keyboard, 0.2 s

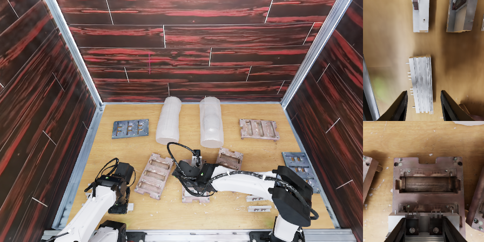R 52 814 347, -4 87 50, 100 5 0, 44. L -256 847 237, -17 99 3, 0 -3 100, 40. Camera 890, 0 78 63, 100 1 0

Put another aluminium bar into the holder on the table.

R> f3 x44 L> f6
